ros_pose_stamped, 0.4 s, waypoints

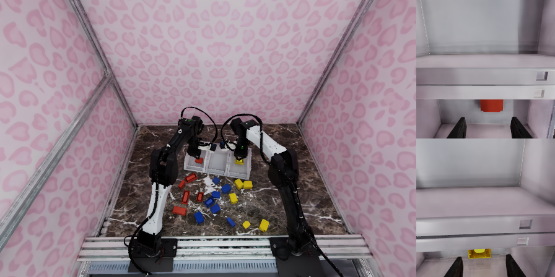R 436 -111 67, 3 2 -100, 98 -18 3, 43. L 446 120 69, -1 -17 -98, -98 19 -2, 44. Camera -116 58 889, 64 1 -77, -1 -100 -1
right_pose: {position: {x: 0.4356, y: -0.1108, z: 0.0668}, orientation: {x: 0.769, y: 0.639, z: 0.021, w: 0.002}}
right_gripper: {position: 0.0435}
left_pose: {position: {x: 0.4463, y: 0.1197, z: 0.0692}, orientation: {x: 0.633, y: -0.769, z: 0.062, w: 0.060}}
left_gripper: {position: 0.0442}

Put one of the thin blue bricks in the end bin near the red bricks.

right_pose: {position: {x: 0.4086, y: -0.1113, z: 0.1346}, orientation: {x: 0.772, y: 0.635, z: 0.013, w: -0.003}}
right_gripper: {position: 0.0447}
left_pose: {position: {x: 0.3891, y: 0.1142, z: 0.1273}, orientation: {x: 0.715, y: -0.683, z: 0.107, w: 0.103}}
left_gripper: {position: 0.0537}
